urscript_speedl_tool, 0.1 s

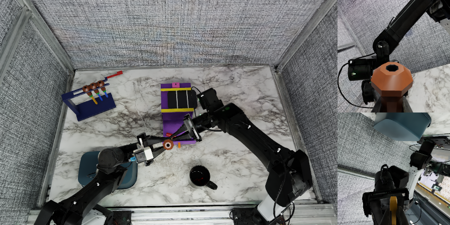R 15 696 240, -89 29 -36, 46 39 -80, 7. L -4 635 201, 96 -21 21, 28 45 -85, 20. Camera 914, 0 90 44, 100 0 0

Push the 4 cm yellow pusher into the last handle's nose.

speedl(in_tool([0.000, 0.000, 0.000, 0.00, 0.00, 0.00]), a=5) # right
rq_move(255) # right
speedl(in_tool([0.000, 0.000, 0.000, 0.00, -0.02, -0.02]), a=5) # left
rq_move(255) # left
